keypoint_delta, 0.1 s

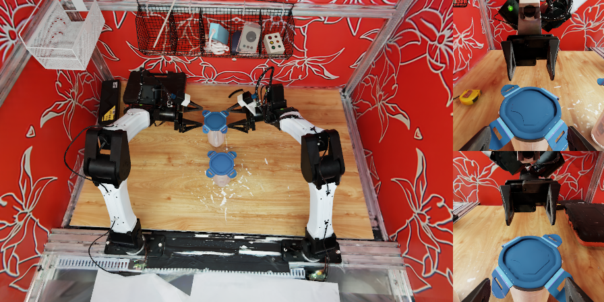R 21 743 550, -98 17 -3, -3 1 100, 71. L -97 735 549, 98 18 4, 4 2 -100, 70. Camera 908, 1 88 48, 100 -1 0

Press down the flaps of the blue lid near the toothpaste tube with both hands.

R498508496497501516505498507 L502516505496499494504501485
